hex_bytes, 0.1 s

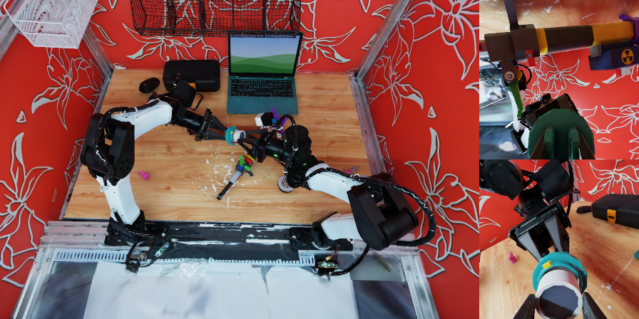R 20 691 434, -87 17 47, 50 29 82, 40. L -43 716 462, 92 31 -24, 31 -19 93, 26. Camera 869, 1 89 46, 100 -1 0

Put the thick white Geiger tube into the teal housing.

7F780080B800800800A41800800800800800800D82
